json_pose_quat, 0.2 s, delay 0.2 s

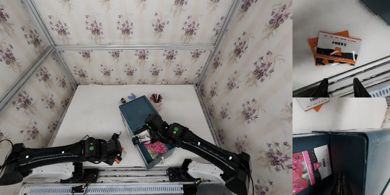R 186 -73 195, 46 45 -77, 72 32 62, 0. L 86 124 90, 24 -9 -97, -40 -92 -1, 38. Camera -140 -69 866, 65 -1 -76, -1 -100 0
{"right": {"position": [0.186, -0.073, 0.195], "rotation": [0.088, 0.479, 0.809, 0.330], "gripper": 0.000}, "left": {"position": [0.086, 0.124, 0.090], "rotation": [0.022, 0.971, -0.202, 0.127], "gripper": 0.038}}

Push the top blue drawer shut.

{"right": {"position": [0.186, -0.072, 0.195], "rotation": [0.086, 0.478, 0.809, 0.331]}, "left": {"rotation": [0.022, 0.971, -0.201, 0.127]}}
